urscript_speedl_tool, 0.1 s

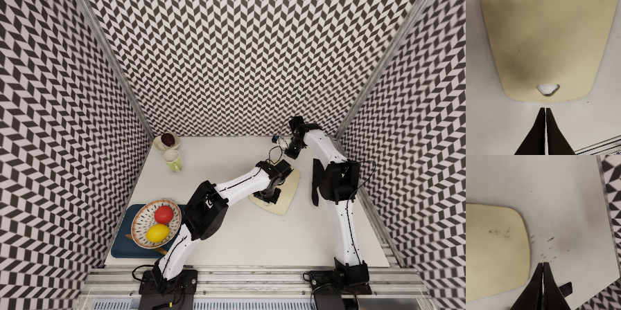R 291 726 591, -4 96 26, 49 -21 85, 0. L 141 731 341, 11 99 10, 87 -5 -49, 0. Camera 794, -1 78 63, 100 1 0

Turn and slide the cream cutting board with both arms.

speedl(in_tool([-0.039, -0.023, 0.111, 0.05, -0.01, 0.08]), a=5) # right
rq_move(255) # right
speedl(in_tool([0.016, 0.019, 0.107, -0.03, 0.05, 0.09]), a=5) # left
rq_move(255) # left
